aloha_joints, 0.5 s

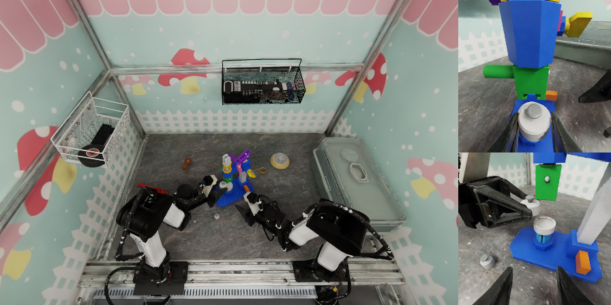R joints 53 98 16 67 7 3, 249 -13 82, 68 69 -26, 71 -70 0, 49. L joints -22 102 20 74 34 4, 315 74 108, 55 -83 -12, -83 -55 2, 33. Camera -115 47 883, 63 -1 -78, -1 -100 0
[-0.391, 1.788, 0.346, 1.285, 0.601, 0.069, 0.36, 0.917, 1.717, 0.275, 1.173, 0.130, 0.052, 0.52]

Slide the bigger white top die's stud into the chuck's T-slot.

[-0.391, 1.778, 0.364, 1.278, 0.594, 0.063, 0.22, 0.917, 1.717, 0.275, 1.173, 0.131, 0.052, 0.53]
